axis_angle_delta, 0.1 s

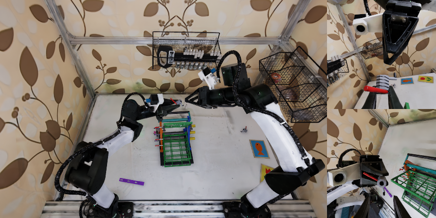R 315 -40 408, 34 79 -51, 37 -61 -70, 33. L 332 13 367, 13 -97 21, -93 -19 -31, 16. Camera -130 63 898, 63 0 -77, 0 -100 0

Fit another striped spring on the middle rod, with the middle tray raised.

right position: -0.2 -0.4 0.1; rotation: -0.70 0.42 -0.58 0.4; gripper: 3.3
left gripper: 0.0
